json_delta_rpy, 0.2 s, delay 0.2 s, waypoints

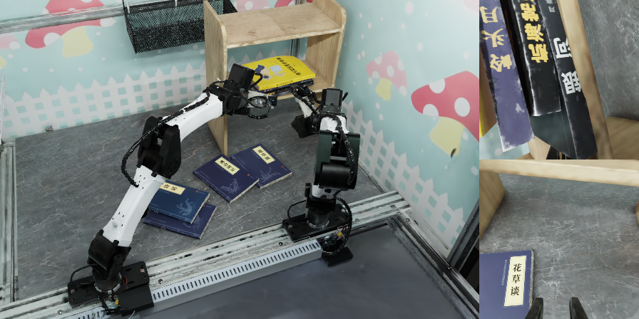R 287 -368 161, 83 12 -54, 14 -99 -1, 20. L 411 -226 221, 75 -45 -49, -42 25 -87, 0. Camera -726 236 1018, 70 -28 -66, -36 -93 1

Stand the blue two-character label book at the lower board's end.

{"right": {"position": {"x": 0.1, "y": -0.1, "z": 0.6}, "rotation": {"roll": -0.2, "pitch": 0.0, "yaw": 0.0}}, "left": {"position": {"x": -51.3, "y": 57.9, "z": 29.7}, "rotation": {"roll": 2.1, "pitch": 1.9, "yaw": -0.2}}}
